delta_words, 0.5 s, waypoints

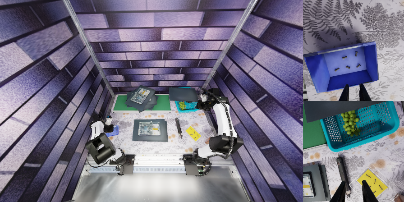R 388 653 448, -10 90 43, 96 20 -20, 26. L -388 834 324, 7 97 21, 100 -8 2, 16. Camera 920, -1 78 63, 100 2 0

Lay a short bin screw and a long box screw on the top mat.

R right 29 down 54 near 37 tipnear 6 cw 6 tipright 6 close 1 L right 0 open 1
